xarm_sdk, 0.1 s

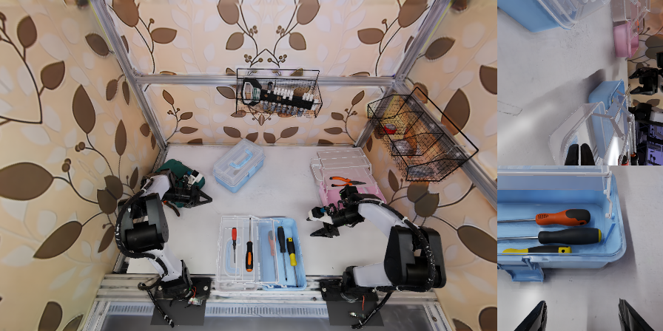R 204 -186 93, -3 76 -65, 100 2 -1, 55. L 304 233 128, 14 -85 -51, -16 -53 83, 0. Camera -130 60 882, 64 1 -77, 1 -100 0
right.set_servo_cartesian([204.4, -186.4, 93.1, -179.0, -49.7, 90.6])
right.set_gripper_position(505)
left.set_servo_cartesian([304.0, 232.6, 128.3, 121.5, -12.0, 2.0])
left.set_gripper_position(0)

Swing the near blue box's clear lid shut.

right.set_servo_cartesian([204.5, -186.4, 93.1, -178.8, -49.7, 90.5])
right.set_gripper_position(507)
left.set_servo_cartesian([261.5, 232.9, 130.1, 117.6, -9.6, 3.7])
